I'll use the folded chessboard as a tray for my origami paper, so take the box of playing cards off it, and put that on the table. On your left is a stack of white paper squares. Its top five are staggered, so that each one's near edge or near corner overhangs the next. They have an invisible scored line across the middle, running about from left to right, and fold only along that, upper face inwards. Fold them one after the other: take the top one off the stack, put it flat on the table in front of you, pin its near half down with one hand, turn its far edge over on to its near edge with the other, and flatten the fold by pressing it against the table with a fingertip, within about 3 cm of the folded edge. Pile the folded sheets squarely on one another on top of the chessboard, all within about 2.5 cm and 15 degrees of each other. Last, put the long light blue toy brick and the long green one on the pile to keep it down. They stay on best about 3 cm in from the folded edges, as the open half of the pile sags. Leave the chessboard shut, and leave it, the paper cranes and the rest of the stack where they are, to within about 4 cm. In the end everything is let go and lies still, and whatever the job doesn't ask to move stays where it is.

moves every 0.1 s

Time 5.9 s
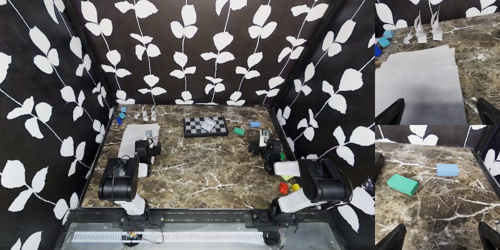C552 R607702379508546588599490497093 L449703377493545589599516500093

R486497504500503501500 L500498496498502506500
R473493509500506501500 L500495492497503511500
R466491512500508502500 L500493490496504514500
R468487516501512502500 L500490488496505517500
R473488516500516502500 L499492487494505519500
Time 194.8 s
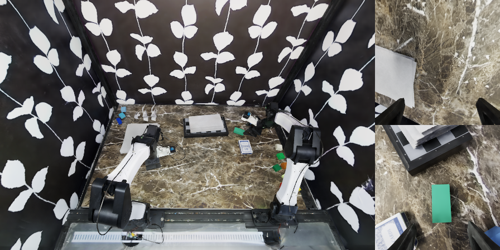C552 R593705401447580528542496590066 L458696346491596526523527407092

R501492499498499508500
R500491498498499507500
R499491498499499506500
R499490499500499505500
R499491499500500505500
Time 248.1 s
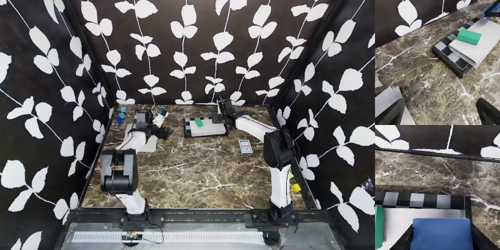C552 R549693417488571570599501515063 L474686390551559563578499437092

R491502500500502498490
R491502499500502498490
R493499499
R497499500501502498490
R501500501501502498490
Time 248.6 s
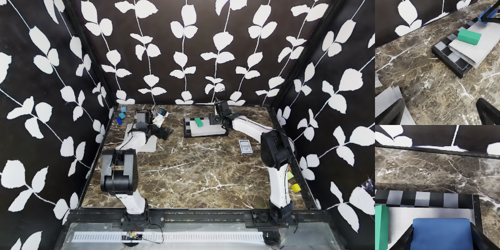C552 R546695416488571569599501515063 L474686390551559563578499437092

R502503502501502498490
R502506502
R502505502
R502504501
R503502500
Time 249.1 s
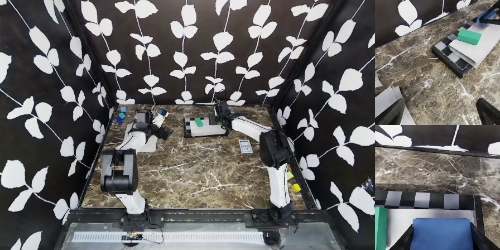C552 R545696417488571570599501515063 L474686390551559563578499437092

R503502499
R503502499
R503503499500502497490
R503502499
R502502498
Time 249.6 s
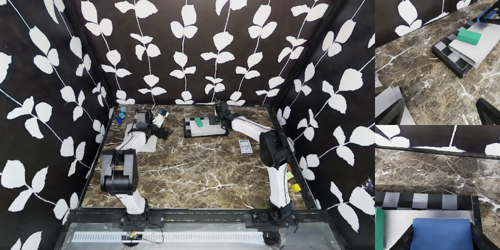C552 R546696417491570570599500513063 L474686390551559563578499437092

R501502498
R500502498
hold
hold
hold
hold
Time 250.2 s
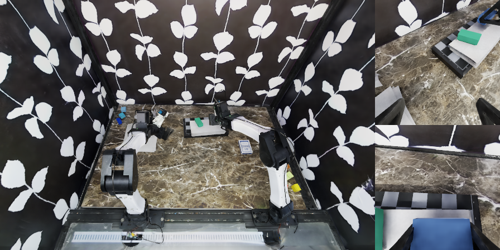C552 R546697417492571570599499513063 L474686390551559563578499437092

R500505499
R500507499
R500509499
R500509500
R499507502
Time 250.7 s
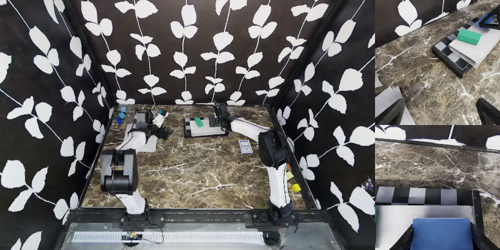C552 R547700415492572569599498513063 L474686390551559563578499437092

R498506503502499502490
R498502504503499502490
R498500504503499502490
R498499503
R499499502
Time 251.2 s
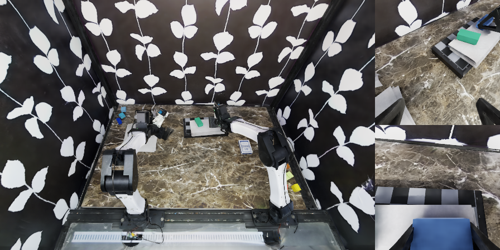C552 R547702416492571570599499513063 L474686390551559563578499437092

hold
hold
hold
hold
R499500501500499500521
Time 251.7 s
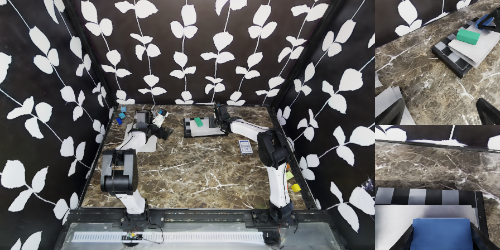C552 R546702416491571570599499513065 L474686390551559563578499437092

R499499500500500500521
R499499500500500500516
hold
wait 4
R500483498
R501466495
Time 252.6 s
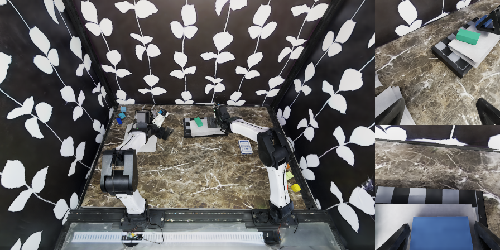C552 R547702415492572569599499513082 L474686390551559563578499437092

R501450493
R501434492
R512434484504500502500
R522443476504500502500
R525460475
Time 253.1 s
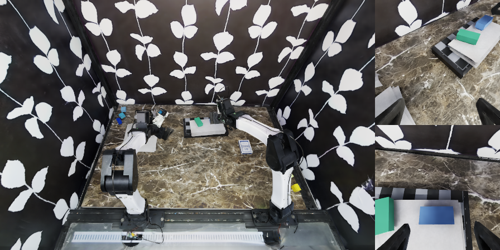C552 R549686411491571570599499514082 L474686390551559563578499437092

R530478472500500500505
R535487474500500500505
R539490470
R528483480503499501500
R525476483506499502500
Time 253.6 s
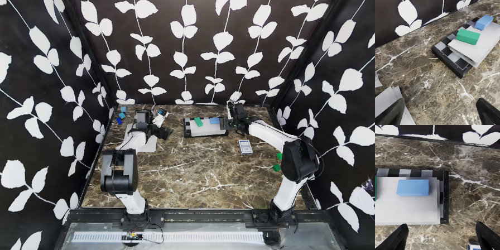C552 R562686400493574567599498513087 L474686390551559563578499437092

R526476482506499503500
R531481476505499502500
R527481482505499502500
R521481486505499502505
R516483488505498502505
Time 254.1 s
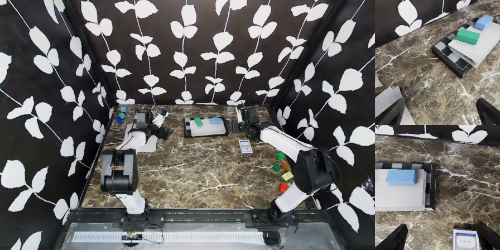C552 R572684392492573568599499513090 L474686390551559563578499437092

R516486487504499501500
R515486488504499501500
R513485491504499501500
R511487492504499501500
R510488493504499501500
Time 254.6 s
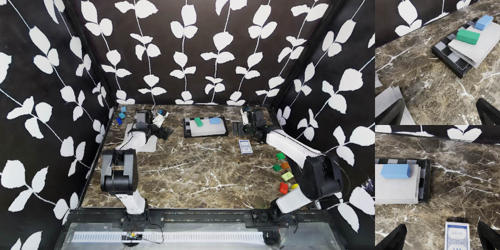C552 R578683389492573568599499513091 L474686390551559563578499437092

R508488493503499501500
R508487494504499502500
R509487493504500502500
R507489493503500501500
R504488496503500501500
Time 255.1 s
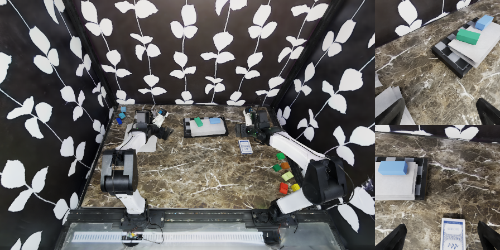C552 R580682387491573568599499513091 L474686390551559563578499437092

R502489498503499501500
R502489498503500501500
R503490498503500501500
R503490498503500501500
R503491498
R501494499
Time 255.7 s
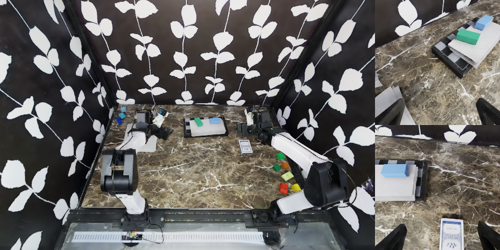C552 R581680386491571570599500513091 L474686390551559563578499437092

hold
hold
hold
hold
hold
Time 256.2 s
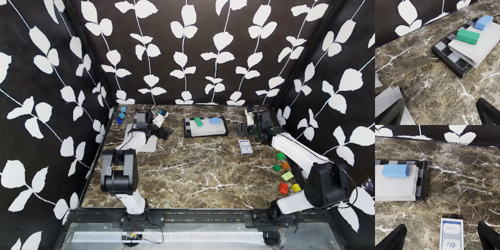C552 R581680386491571570599500514091 L474686390551559563578499437092

hold
hold
hold
hold
hold
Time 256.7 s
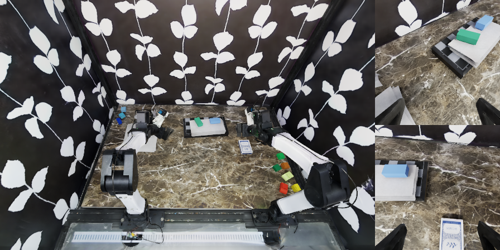C552 R581680386491571570599500514091 L474686390551559563578499437092

hold
hold
hold
hold
hold
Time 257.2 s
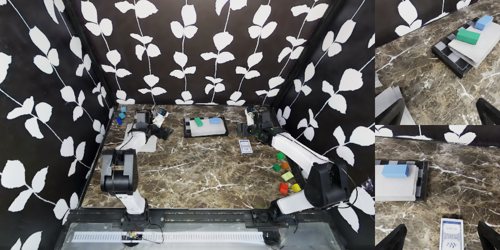C552 R581680386491571570599500514091 L474686390551559563578499437092

done
